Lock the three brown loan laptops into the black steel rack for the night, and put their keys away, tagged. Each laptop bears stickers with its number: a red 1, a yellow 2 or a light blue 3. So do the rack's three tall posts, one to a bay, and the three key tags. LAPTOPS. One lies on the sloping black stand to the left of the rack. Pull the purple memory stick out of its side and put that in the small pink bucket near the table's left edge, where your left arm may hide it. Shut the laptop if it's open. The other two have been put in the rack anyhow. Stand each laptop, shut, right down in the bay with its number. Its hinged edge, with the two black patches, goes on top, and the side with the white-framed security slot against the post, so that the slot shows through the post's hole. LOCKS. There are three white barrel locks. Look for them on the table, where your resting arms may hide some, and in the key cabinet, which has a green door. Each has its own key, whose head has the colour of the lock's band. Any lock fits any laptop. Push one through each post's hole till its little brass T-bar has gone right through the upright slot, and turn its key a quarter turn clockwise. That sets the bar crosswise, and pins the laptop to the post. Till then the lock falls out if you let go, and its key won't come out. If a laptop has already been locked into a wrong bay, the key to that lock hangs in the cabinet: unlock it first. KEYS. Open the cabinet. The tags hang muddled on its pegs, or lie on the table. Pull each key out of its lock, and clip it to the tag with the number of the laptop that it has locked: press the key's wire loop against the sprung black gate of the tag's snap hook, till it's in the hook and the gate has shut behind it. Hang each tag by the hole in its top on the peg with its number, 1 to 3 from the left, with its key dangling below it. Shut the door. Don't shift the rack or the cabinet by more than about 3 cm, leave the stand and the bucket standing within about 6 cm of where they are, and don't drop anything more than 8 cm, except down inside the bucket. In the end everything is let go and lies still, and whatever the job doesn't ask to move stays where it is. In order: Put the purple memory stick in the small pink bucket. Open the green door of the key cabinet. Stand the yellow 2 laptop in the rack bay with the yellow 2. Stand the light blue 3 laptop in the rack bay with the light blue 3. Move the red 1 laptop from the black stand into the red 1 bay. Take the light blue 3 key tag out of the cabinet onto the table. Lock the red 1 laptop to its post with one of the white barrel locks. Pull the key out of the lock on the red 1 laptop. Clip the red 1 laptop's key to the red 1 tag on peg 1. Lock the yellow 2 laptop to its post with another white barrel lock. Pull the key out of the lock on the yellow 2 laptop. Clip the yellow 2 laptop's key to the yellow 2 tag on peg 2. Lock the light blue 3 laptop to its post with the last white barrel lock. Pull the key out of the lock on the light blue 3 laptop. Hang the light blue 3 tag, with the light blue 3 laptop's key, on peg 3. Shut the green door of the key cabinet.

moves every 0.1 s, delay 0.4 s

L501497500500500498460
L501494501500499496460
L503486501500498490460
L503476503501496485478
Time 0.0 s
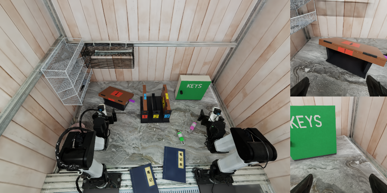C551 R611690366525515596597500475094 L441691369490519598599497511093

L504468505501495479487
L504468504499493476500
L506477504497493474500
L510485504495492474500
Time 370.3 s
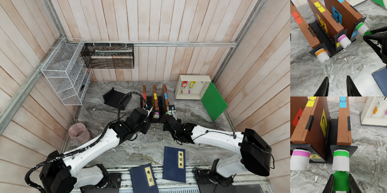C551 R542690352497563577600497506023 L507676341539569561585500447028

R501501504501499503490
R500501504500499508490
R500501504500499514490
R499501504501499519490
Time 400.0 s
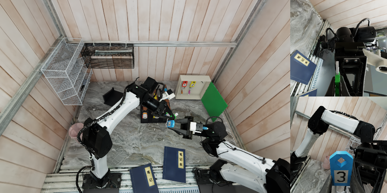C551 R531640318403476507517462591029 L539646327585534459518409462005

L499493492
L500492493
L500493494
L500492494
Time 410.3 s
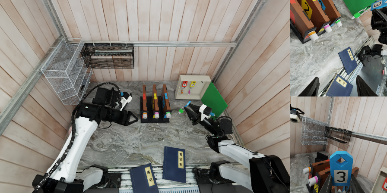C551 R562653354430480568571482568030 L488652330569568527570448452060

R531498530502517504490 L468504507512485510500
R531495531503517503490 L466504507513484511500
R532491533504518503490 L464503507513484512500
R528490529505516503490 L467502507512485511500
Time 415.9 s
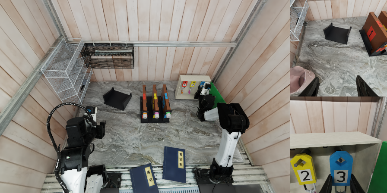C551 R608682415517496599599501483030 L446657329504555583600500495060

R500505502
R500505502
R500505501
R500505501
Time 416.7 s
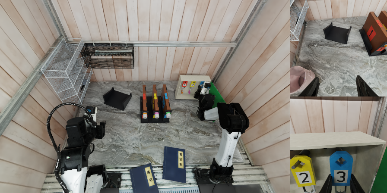C551 R608682416517497599599500483030 L446657329504556583600500495060

R501502499
hold
hold
R500502502
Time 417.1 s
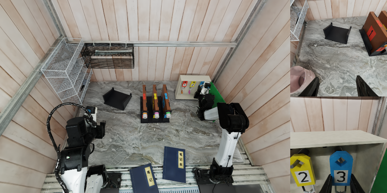C551 R608683416517498599599500483030 L446657329504556583600500495060

R500502504
R500502507
R500501510
R499500510
R499500509
R500499505
R501500503
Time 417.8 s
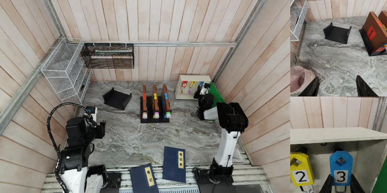C551 R608684418517499598598500483030 L446657329504556583600500495060

hold
hold
R499500501500500500514
R499500501500500500512
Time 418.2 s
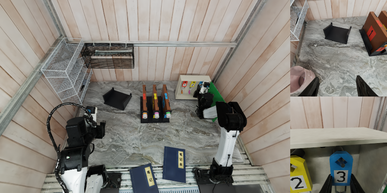C551 R608684419518499598598500482030 L446657329504556583600500495060

R500500501500500500511
hold
hold
hold
R499500497
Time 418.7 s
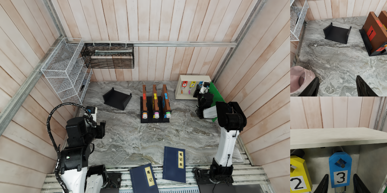C551 R608684420518499598598500482041 L446657329504556583600500495060

R498500493
R497500485
R497501478
R496497478
R495484480505499499500
R495473483508499499500
R495470484508499499500
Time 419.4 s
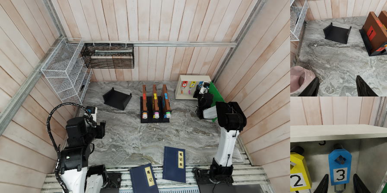C551 R608688417518503598598499482041 L446657329504556583600500495060

R495472485508499500500
R495474486507499500500
R495477485507500500500
R495478485507500499500
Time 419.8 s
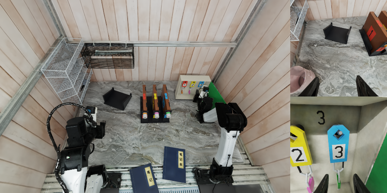C551 R608691413518505598598499482041 L446657329504556583600500495060

R495477487507500499500
R496476490507499499500
R498475493507500500500
R498476494507499500500
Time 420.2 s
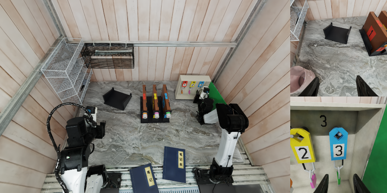C551 R607691410518505598598499482041 L446657329504556583600500495060

R498477494506499500500
R498478494506499499500
R498480495506499499500
R498487498504499500500
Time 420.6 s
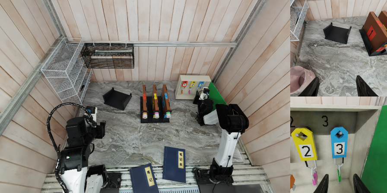C551 R607690409518504598598499482041 L446657329504556583600500495060

R498497499
R498502499
R498503500
R498502500
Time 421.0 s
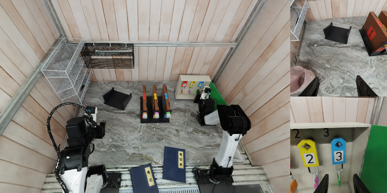C551 R607684408518498598598500482041 L446657329504556583600500495060

hold
hold
hold
hold
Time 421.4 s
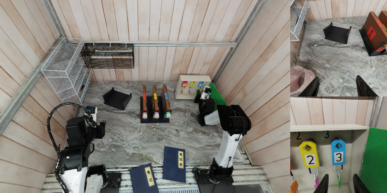C551 R607684407518499598598500482041 L446657329504556583600500495060

R501501492499499499460
R503501484499498499460
R505500470498496499482
R507496463499495498500
R510494460499495498500
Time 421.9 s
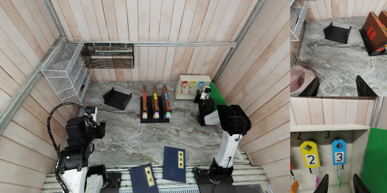C551 R607684407518499598598500482018 L446657329504556583600500495060

R510492460500494497500
R507494460500493497500
R505497462499492497500
R505498462499492498500
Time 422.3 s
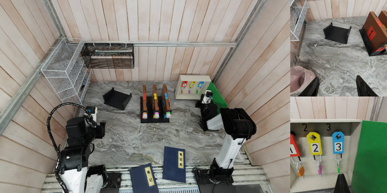C551 R608685395514503599599499487000 L446657329504556583600500495060

R505498461499491498500
R506499459498490497500
R502500472498492498500
R502503473497490498500
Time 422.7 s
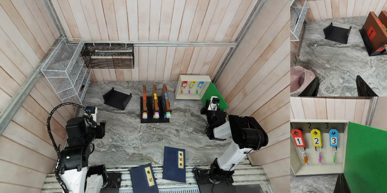C551 R611684382508504600600498492000 L446657329504556583600500495060

R505509470494488499500
R509514461491487499500
R504513472492489500500
R502515475491484501500
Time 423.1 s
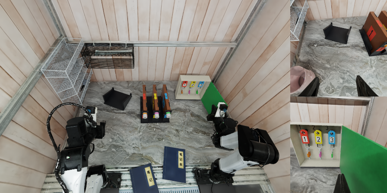C551 R614679371502501600600495498000 L446657329504556583600500495060

R507520474489482503500
R512519474489484504500
R513512490492481505500
R516508506494479506500
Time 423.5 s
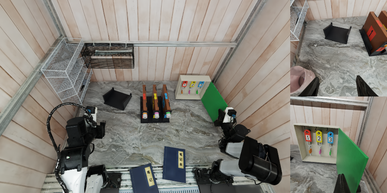C551 R619677361495502600599491505000 L446657329504556583600500495060

R521508512495481506500
R517510519496484507500
R508511527496485507500
R497512526496490507500
